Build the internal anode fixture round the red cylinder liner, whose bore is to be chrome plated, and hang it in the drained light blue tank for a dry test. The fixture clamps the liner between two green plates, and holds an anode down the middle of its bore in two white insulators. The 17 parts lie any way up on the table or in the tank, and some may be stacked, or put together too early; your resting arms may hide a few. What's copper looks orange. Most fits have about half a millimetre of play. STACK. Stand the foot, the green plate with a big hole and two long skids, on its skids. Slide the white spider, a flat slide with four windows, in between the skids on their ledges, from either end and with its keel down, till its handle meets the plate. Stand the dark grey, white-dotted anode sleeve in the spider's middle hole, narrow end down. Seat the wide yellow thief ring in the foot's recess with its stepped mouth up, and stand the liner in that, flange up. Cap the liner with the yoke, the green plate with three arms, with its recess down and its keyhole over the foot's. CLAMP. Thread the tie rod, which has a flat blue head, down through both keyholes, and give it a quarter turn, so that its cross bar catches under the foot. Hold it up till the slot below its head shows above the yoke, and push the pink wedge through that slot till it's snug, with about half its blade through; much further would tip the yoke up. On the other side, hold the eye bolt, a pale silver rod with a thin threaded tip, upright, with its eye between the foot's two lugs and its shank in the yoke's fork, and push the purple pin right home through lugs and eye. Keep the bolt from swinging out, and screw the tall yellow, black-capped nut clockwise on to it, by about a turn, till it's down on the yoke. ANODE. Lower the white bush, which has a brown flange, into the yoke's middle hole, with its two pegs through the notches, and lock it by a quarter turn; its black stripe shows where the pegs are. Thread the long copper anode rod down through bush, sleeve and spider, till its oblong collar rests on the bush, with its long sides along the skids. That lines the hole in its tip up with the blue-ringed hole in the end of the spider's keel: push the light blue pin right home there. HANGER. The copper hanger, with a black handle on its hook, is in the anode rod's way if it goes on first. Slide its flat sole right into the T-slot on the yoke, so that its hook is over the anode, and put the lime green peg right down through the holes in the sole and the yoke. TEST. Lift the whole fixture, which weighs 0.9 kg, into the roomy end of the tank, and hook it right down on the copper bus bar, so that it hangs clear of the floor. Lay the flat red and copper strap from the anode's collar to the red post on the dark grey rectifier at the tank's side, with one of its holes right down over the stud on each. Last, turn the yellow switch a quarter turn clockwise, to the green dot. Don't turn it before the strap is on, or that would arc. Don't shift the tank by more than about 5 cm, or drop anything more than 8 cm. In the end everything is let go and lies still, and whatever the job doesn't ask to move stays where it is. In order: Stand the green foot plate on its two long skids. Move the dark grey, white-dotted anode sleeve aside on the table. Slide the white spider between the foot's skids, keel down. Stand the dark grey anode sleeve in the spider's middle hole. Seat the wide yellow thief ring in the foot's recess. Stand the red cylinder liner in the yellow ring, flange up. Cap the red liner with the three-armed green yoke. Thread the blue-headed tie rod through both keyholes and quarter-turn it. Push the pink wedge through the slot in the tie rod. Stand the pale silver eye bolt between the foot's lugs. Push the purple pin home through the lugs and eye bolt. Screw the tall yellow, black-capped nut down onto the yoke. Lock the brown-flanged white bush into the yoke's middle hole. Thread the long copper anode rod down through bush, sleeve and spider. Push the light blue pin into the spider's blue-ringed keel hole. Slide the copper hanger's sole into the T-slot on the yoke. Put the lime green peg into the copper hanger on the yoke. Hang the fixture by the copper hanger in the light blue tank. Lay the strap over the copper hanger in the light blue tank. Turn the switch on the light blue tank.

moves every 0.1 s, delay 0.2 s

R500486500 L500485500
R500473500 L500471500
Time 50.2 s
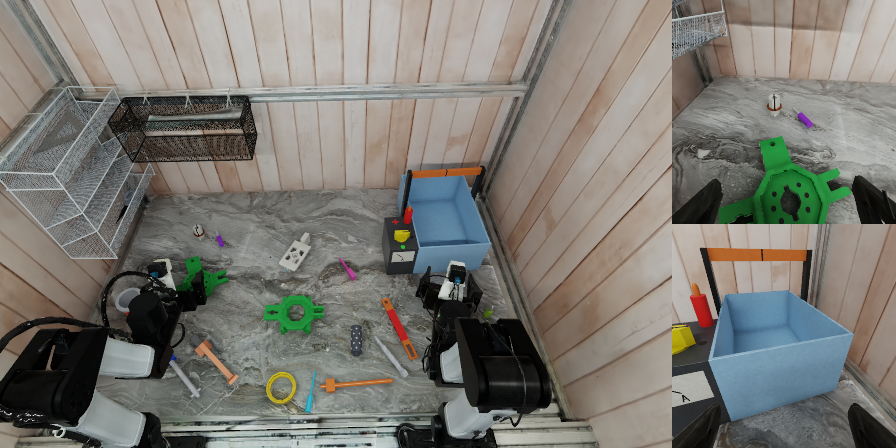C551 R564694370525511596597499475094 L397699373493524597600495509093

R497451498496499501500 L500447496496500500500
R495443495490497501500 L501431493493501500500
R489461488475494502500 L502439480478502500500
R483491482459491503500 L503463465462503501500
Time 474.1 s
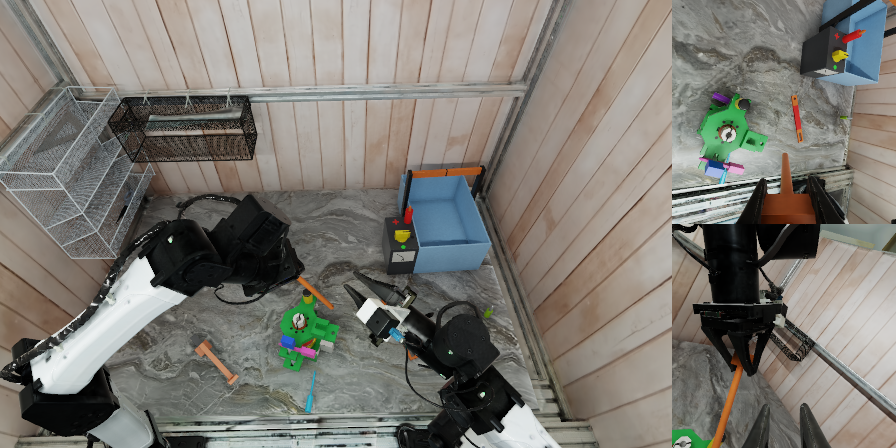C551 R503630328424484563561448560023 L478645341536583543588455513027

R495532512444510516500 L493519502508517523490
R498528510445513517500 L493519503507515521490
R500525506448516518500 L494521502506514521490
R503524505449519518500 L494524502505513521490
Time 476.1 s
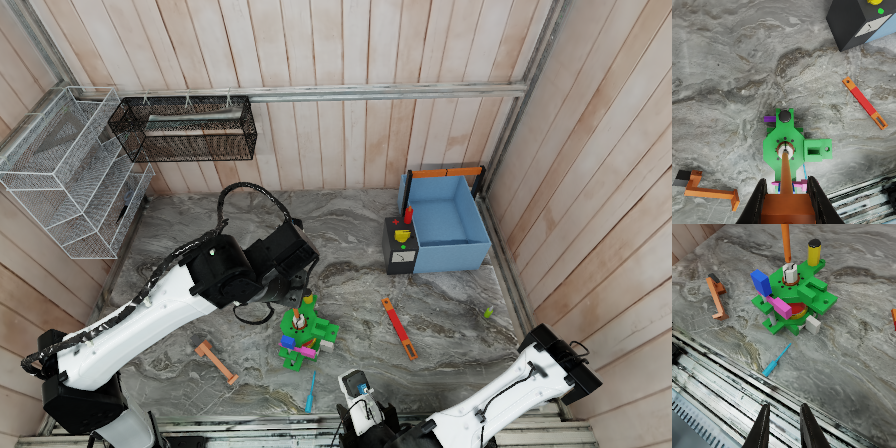C551 R500682293454558567586510550023 L475656341514587548596500473027

R488506526513497498500
R487505525512497497500
R489503525513496497500
R489502525512496497500
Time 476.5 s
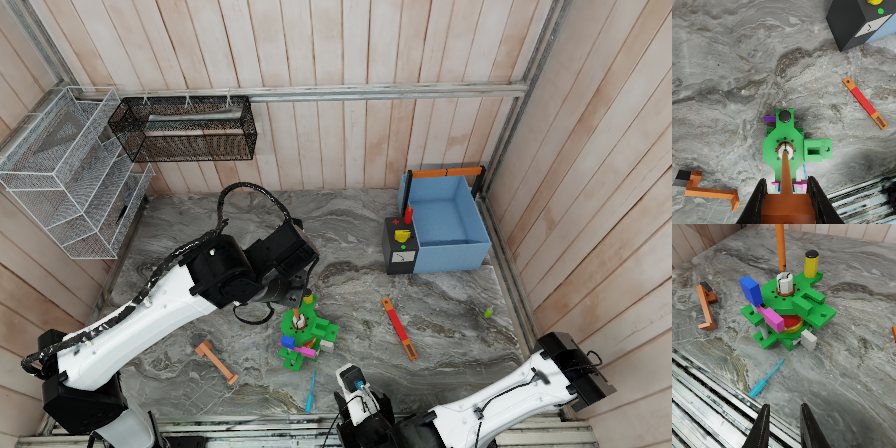C551 R498688301452551572585507552023 L475656341514587548596500473027

R493501516510495496500
R494500507507495495500
R497501501505496494500
R501503501504497494500
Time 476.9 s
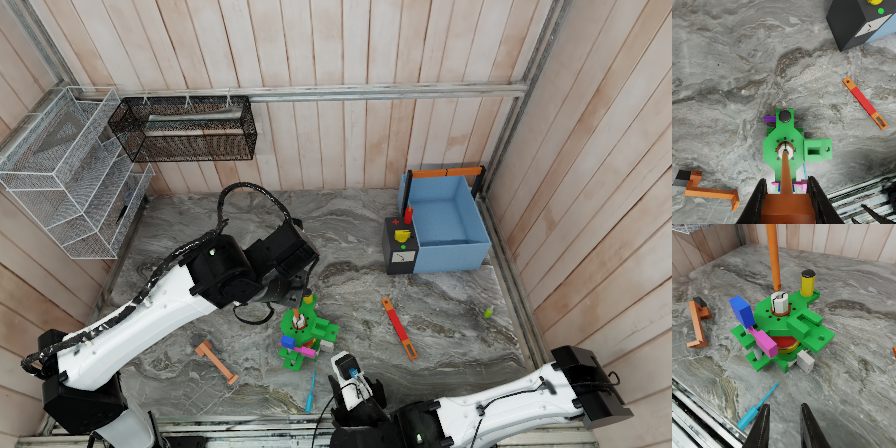C551 R495688308450543575585505553023 L475656341514587548596500473027

R504505502503498493500
R505507502503499493500
R505506502502500494500
R505506502501500495500
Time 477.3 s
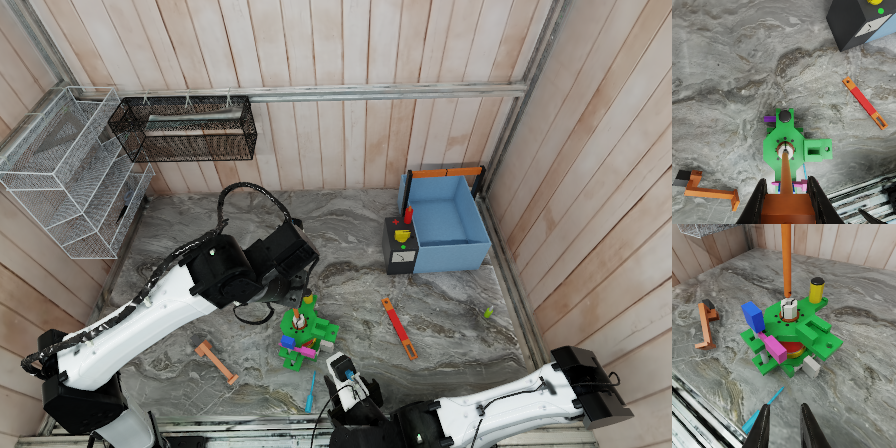C551 R493687307448542575583504555023 L475656341514587548596500473027

R504504502501501496500
R503504501
R502502500
hold
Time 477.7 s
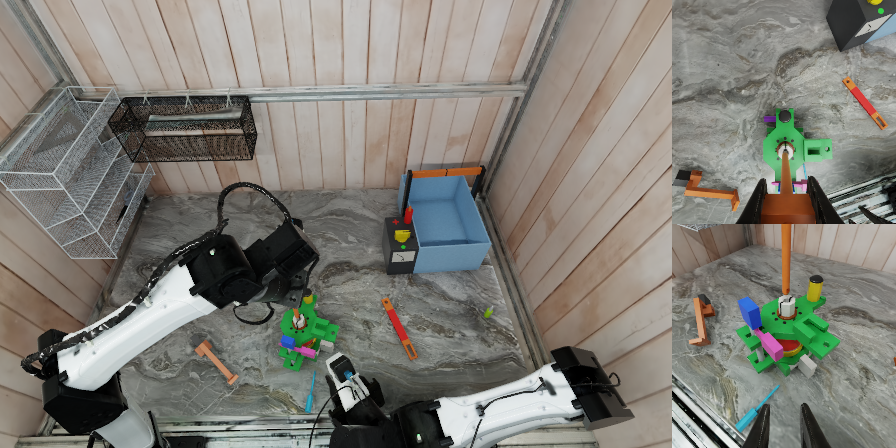C551 R494688308450543575583500556023 L475656341514587548596500473027

hold
R500498500
R499497500
R499497500
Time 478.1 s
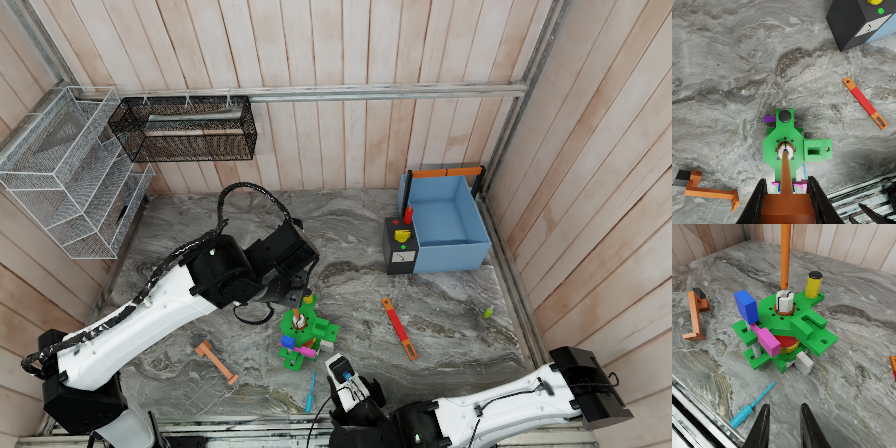C551 R495689308451544575583497556023 L475656341514587548596500473027

R499498500
R499498500
R499498500
R500498501
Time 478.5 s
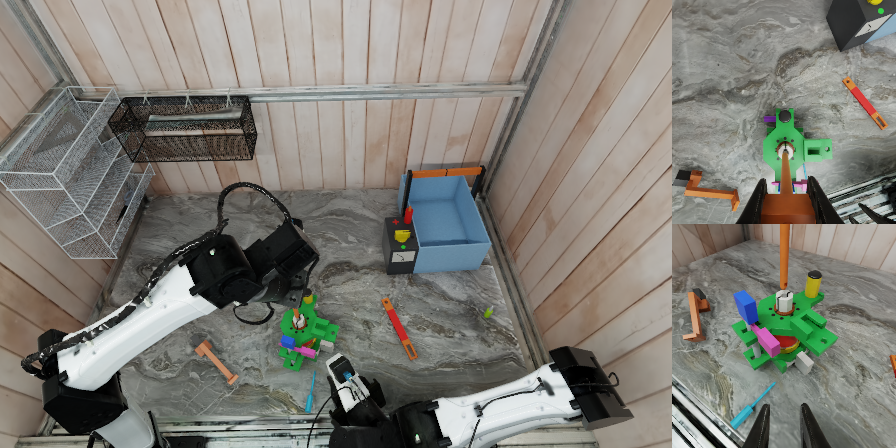C551 R495689308451544575583498555023 L475656341514587548596500473027

R500498501
R499498501
R499498500
R499498500
R499498500
L501501500
L501503500
L502504501
L502504501
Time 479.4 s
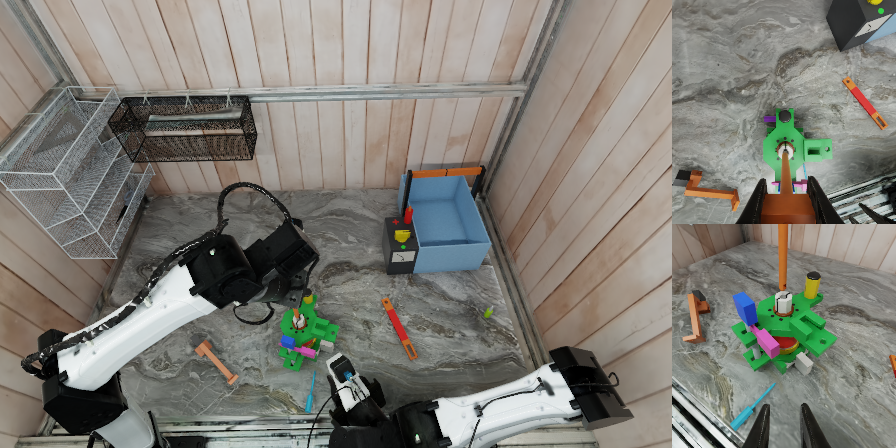C551 R495689308451543576584499555023 L475657341514587548596500473027

L503501502
L504501502
L503500502
L503500502
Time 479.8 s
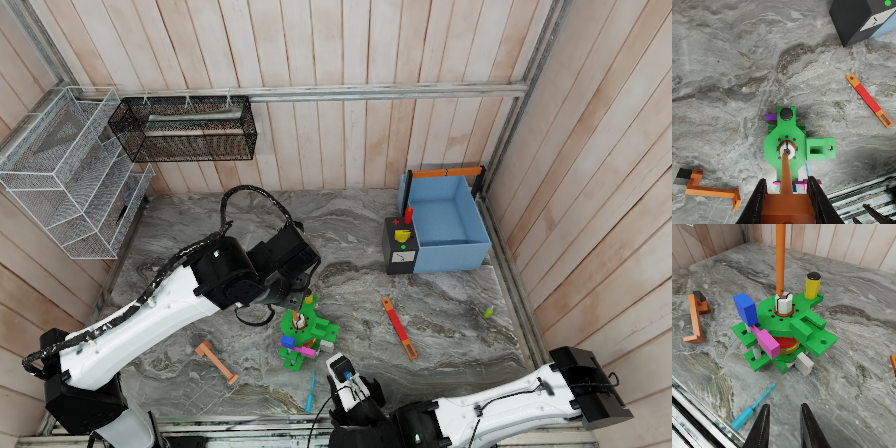C551 R495689308451543576584499555023 L475659341512587547596501473027

L503500501
L503501501
L503502502
L503503502
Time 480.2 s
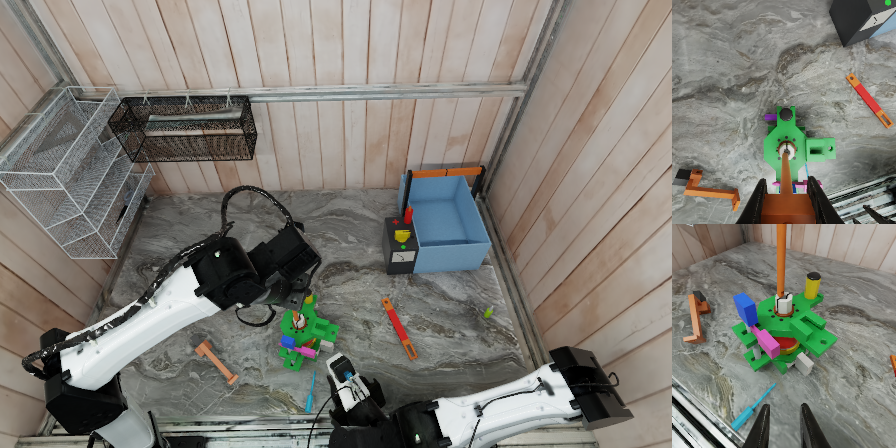C551 R495689308451543576584499555023 L475659341512587547596501473027

L503504502
L503505502
L503505502
L504506503
